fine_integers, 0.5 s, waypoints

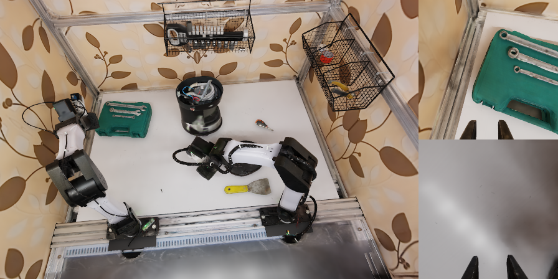R 192 0 64, 13 23 -97, 75 -66 -5, 26. L 424 474 173, 69 13 -71, 18 -98 -1, 19. Camera -190 -1 956, 52 -2 -86, -8 -100 -2
19214,-24,6367,-27094,-12138,-3187,2611,42388,47416,17344,-28274,-2527,-11535,1940

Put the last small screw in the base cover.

15290,18998,4593,-29285,-8867,-3027,2682,42372,47418,17340,-28272,-2505,-11530,1886
